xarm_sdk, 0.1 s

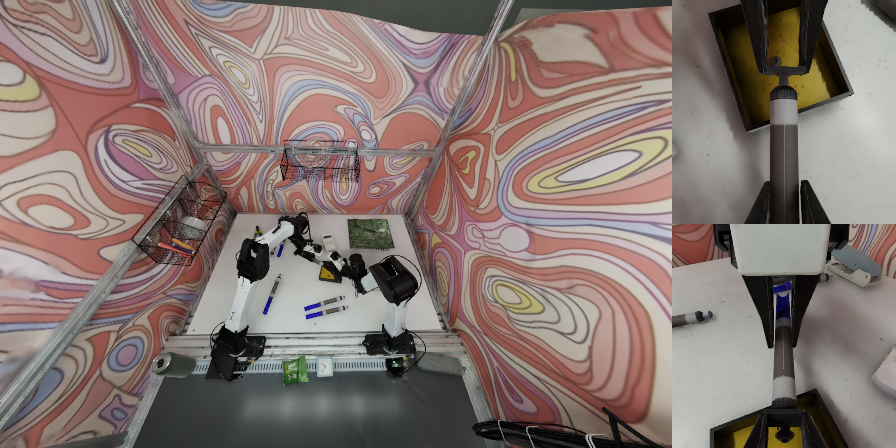R 331 -44 68, 46 83 -33, 87 -49 -3, 24. L 376 35 61, -28 -48 -83, -88 48 2, 18. Camera -135 -55 921, 66 -3 -75, -2 -100 3
right.set_servo_cartesian([331.5, -44.5, 68.1, -175.3, -70.7, 56.0])
right.set_gripper_position(220)
left.set_servo_cartesian([375.5, 34.7, 60.9, 178.7, -33.8, -117.9])
left.set_gripper_position(172)

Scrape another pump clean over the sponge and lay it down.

right.set_servo_cartesian([325.5, -55.3, 59.7, -171.3, -67.7, 51.8])
right.set_gripper_position(0)
left.set_servo_cartesian([386.3, 48.9, 63.1, 179.4, -30.5, -116.7])
left.set_gripper_position(0)
